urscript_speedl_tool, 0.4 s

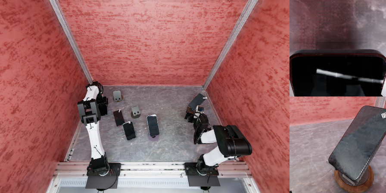R 388 771 487, 15 26 95, 99 3 -17, 95. L -359 838 582, -2 100 2, 97 1 24, 72. Camera 877, 1 77 64, 100 -1 0

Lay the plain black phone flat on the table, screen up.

speedl(in_tool([0.000, 0.000, 0.000, 0.00, 0.00, 0.00]), a=5) # right
rq_move(1) # right
speedl(in_tool([0.001, -0.001, 0.023, -0.01, 0.01, 0.00]), a=5) # left
rq_move(100) # left
